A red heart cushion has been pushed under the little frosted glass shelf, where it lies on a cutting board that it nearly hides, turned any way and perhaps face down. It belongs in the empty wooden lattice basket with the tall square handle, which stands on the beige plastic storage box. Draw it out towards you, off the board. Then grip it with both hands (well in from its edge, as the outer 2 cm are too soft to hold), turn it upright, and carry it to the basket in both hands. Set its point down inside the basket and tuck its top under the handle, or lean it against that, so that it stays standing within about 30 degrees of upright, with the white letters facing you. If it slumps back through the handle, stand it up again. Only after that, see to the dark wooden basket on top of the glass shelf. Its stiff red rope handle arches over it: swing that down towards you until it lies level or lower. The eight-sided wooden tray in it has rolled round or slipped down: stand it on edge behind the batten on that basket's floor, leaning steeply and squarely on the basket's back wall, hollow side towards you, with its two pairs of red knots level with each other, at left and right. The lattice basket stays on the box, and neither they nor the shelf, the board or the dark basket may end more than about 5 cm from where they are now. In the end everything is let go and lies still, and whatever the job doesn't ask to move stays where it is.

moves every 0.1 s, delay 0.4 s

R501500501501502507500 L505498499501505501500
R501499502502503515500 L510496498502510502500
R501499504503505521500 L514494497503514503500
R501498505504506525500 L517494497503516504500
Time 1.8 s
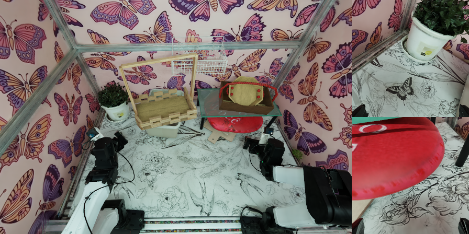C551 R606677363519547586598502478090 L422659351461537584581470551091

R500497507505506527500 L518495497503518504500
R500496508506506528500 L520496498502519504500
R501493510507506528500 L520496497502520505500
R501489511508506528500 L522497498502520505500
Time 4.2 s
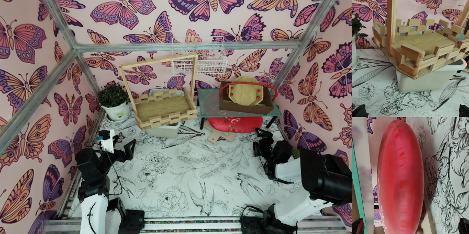C551 R612679367493534594510594466090 L448649345537519591592481466091

R503490506505500500500 L503488499504503502500
R503491505504500500500 L503488500504503502500
R502492505504500500500 L503490500503503502500
R501495503 L502493500502502501500
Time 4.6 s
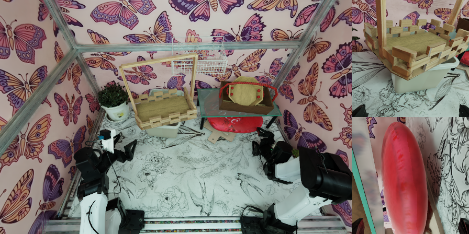C551 R612678368492532594502595468090 L450648345541518589591482462091

R500498501 L500497500
hold
hold
hold
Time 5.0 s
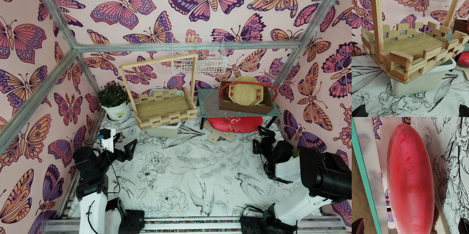C551 R613676369492529596502596471090 L451645345543516589590485459091

hold
hold
R500502512500501499500
R499503524
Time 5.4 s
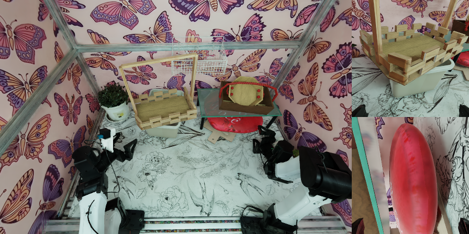C551 R613676369492528596502596472090 L451645345544516589590485458091

R499504536502502499500
R498504541502502499500
R498506538502503499500
R499504533501503499500
R500503521
R500503518
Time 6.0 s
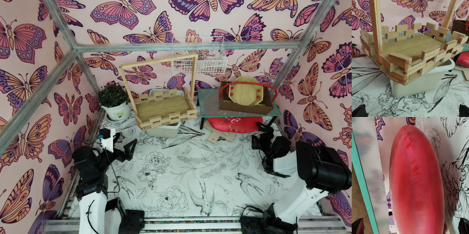C551 R613677379492527596502596474090 L450645345544516589590485458091

R500506516
R498507518
R498505513
R498503511
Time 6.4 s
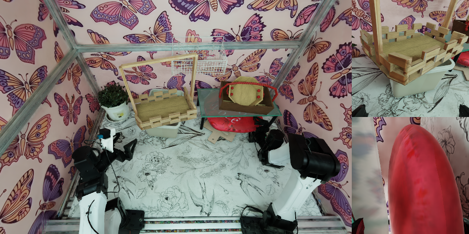C551 R614677387493524597503597476090 L450645345544516589590485458091

R498501510
R498501512
R497501512
R497499513
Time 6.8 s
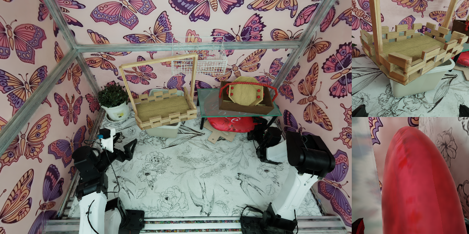C551 R614680391493526596503597475090 L450645345544516589590485458091

R497498513
R498497510
R497495507
R498494505
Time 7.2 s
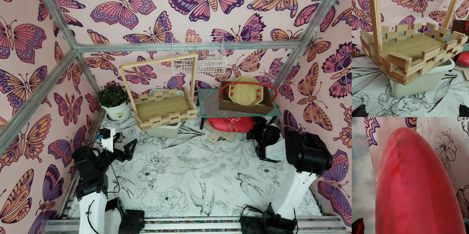C551 R614681394494527596502596473090 L450645345544516589590485458091

R497494505502501499460
R497494505502501499460
R497495504501501499460
R498496503501501499460
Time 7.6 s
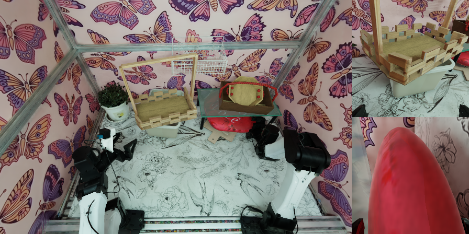C551 R614682395494527596502596473090 L450645345544516589590485458091

R499496502501500500460
R500497502501500500460
R500497501
R500497501
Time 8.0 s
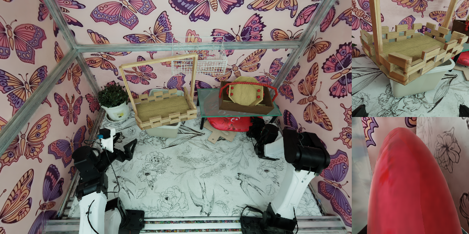C551 R613681396494527596502596473062 L450645345544516589590485458091

R500497501
R500497501
R500497501
R500497501
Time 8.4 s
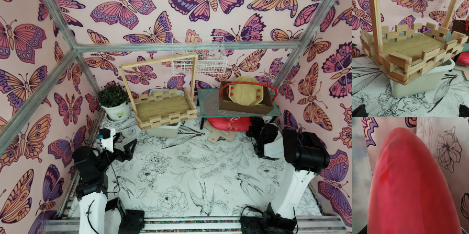C551 R613681397495527596502596473062 L450645345544516589590485458091

R500497501
R500497500
R500497500
R500498500
R500498500
R500497500
R500497500
R500498500
R500498500
R500498500
R500498500
R500498500
R500498500
R501498500
R501498500
R500498500
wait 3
R498498487500507500490 L503503499498502498500
R495498474500514501490 L506506498495503496500
R497498460499518501490 L508508497494505495500
R502497454498520501490 L509509496492506495500
R508497465498517501490 L510509496493506495500
R514497465498518501490 L510509495493506495500
R517496461498518502490 L511510494493506495500
R515497465499515501490 L510508494494506495500
